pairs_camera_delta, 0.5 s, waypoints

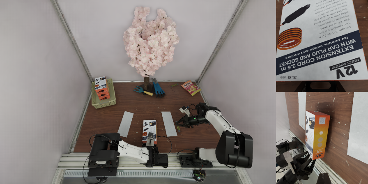R 274 223 777, -79 35 51, 61 48 62, 1. L 81 370 783, 11 -1 99, 99 10 -11, 38. Camera 887, -2 -64 -77

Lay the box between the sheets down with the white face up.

R: position x=+0 y=+0 z=+0 grip=+1 | L: position x=-3 y=+6 z=+4 rotation rx=+0.8 ry=-1.1 rz=+0.3 grip=-1
